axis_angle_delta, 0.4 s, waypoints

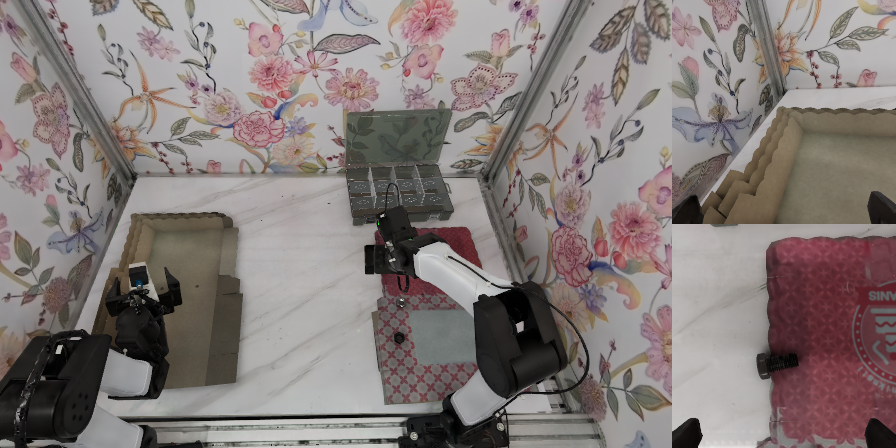R 370 -230 100, 47 -5 -88, -9 -100 1, 95. L 356 341 139, 95 31 -8, 29 -94 -20, 95. Camera -108 -28 900, 60 -8 -79, -11 -99 2

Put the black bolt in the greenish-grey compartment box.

right position: 1.2 0.2 -3.7; rotation: 0.01 -0.06 1.00 8.2; gripper: 8.3
